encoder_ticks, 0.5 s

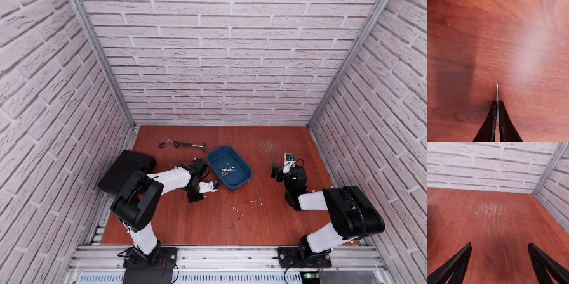R joints 6 90 20 50 10 -2, 386 -297 91, 93 -9 -36, -5 -99 10, 89. L joints -31 99 54 -39 5 47, 253 133 14, 3 -14 -99, -98 -21 0, 3. Camera -115 71 882, 64 -1 -77, -1 -100 1
2114,3076,2275,2614,2162,2031,89,1700,3178,2667,1604,2108,2578,3

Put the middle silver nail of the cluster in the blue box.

2114,3076,2275,2614,2162,2031,89,1705,3151,2698,1520,2106,2586,0
